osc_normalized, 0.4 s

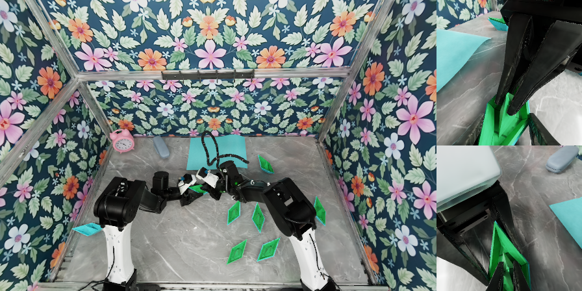R 404 79 52, 26 81 -53, 95 -31 0, 10. L 400 101 31, 34 -88 -34, -93 -36 0, 49. Camera -85 -24 910, 65 4 -76, 2 -100 -3

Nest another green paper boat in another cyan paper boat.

[-0.002, 0.004, 0.056, -0.002, 0.005, -0.004, -0.07, 0.002, 0.006, 0.008, 0.002, 0.000, 0.004, -0.58]
